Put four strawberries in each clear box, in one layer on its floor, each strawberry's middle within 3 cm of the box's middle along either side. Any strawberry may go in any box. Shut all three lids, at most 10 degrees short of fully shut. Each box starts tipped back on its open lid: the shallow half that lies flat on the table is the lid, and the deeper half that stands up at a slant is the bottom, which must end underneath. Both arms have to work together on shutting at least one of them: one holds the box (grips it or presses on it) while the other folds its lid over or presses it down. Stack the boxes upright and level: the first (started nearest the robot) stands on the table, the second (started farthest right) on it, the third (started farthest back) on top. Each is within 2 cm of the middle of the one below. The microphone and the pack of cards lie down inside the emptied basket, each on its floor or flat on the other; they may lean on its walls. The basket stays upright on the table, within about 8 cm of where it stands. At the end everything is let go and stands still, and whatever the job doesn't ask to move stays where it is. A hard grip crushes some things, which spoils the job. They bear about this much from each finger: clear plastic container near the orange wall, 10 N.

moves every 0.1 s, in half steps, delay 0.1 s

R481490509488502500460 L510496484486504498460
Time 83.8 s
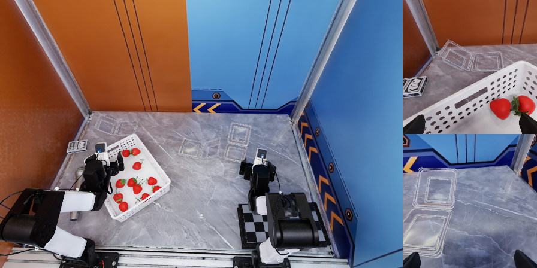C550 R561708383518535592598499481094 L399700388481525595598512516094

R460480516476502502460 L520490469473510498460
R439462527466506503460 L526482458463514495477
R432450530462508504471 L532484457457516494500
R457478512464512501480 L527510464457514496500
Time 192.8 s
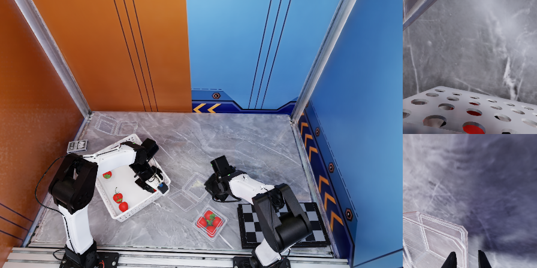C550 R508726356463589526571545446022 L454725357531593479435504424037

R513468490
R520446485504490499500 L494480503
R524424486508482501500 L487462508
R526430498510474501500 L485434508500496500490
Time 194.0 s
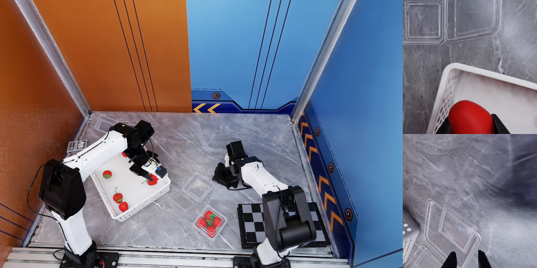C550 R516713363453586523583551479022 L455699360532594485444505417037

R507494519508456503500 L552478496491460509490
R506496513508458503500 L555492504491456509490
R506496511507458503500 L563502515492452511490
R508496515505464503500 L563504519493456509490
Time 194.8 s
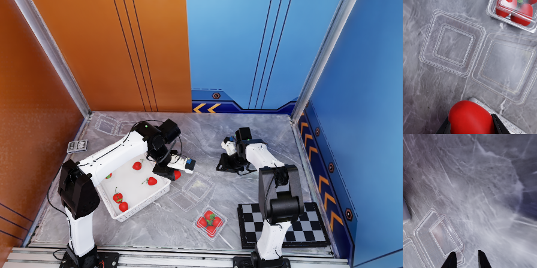C550 R520713376446583513584552519022 L477695358528595491476498403037

R510498513503460504500 L578504525497450507490
R508496511503464504500 L571504526499454506490
R510498515503460506500 L572516520497452508490
R514498514503454506500 L569528516496448511490
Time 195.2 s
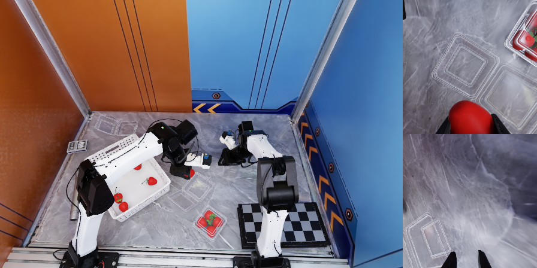C550 R522713382444582509579550536022 L490694359528596496494497400037

R514498516503454506500 L557548518497458508490
R511498508501458506500 L539562517497472508490
R507498493497466507500 L521564519499482506490
R504496487495472507500 L518558524500488502490
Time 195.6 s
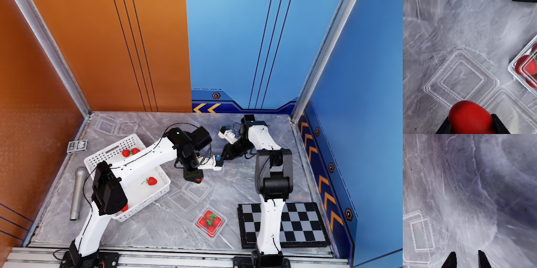C550 R524713390443582503569546555022 L498700358523597497509494401037

R501498482493482505500 L514546524502490502490
R504498483491484505500 L513540522504492499490
R502498488491484505500 L513536522504494499490
R503500493493484505500 L511538521
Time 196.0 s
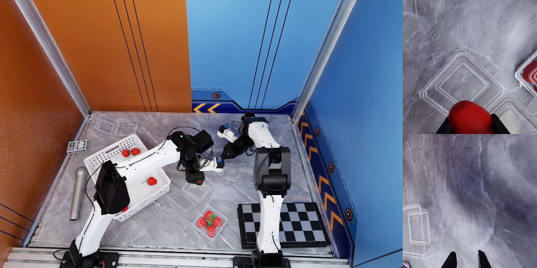C550 R525713391443582499563545564022 L499706359522597497513494401037

R504500489491486505500 L511534519
R504500485491488505500 L511536519
R504500487491488505500 L511536517
R504500489491488505500 L513534518
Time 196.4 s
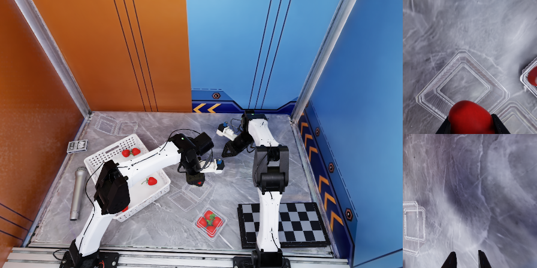C550 R526713393443582496557543570022 L499709359522597497513494401037

R504500487489492506500 L511532517
R501500482486496504500 L508528515
R500500476486498504500 L506524515
R499500478486500504500 L508520515
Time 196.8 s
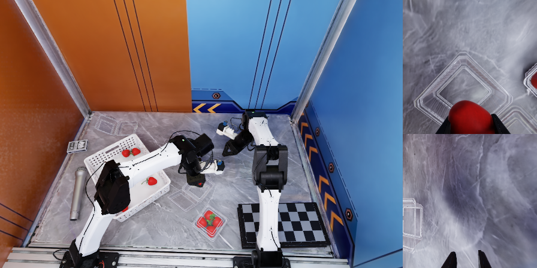C550 R526713395443582495554542573022 L500710359523597497513494401037

R499500480486500504500 L506520515
R499500480486502504500 L506518513
R499500482488502504500 L503508510
R500500486492502503500 L503498508
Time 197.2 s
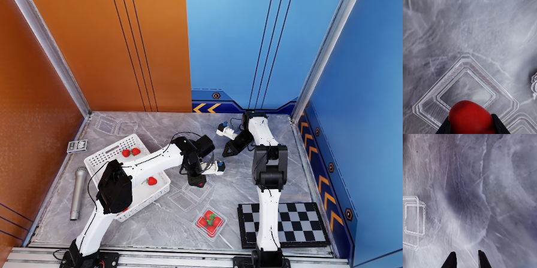C550 R526713393443582492553545572022 L500713360522598498514494401037

R499500492494502503500 L503492506
R499502494 L503492504
R497502496 L502492502
R500504498 L502494502
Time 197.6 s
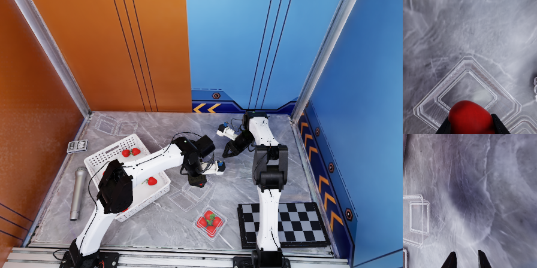C550 R526712392441581490553547570022 L500714361522598498514495401037

R500504498 L500496502
R500504498 L500496500
hold
hold
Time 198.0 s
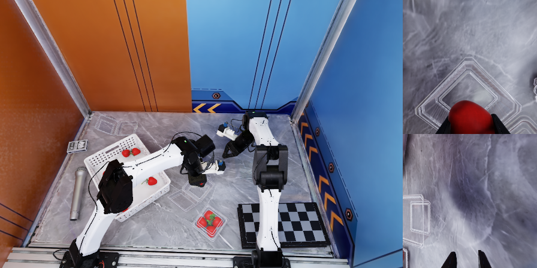C550 R526712392441580490553548570022 L501713361522598498514495401037

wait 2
L508514503
L515528504
L519538507
L515536506
L512534502
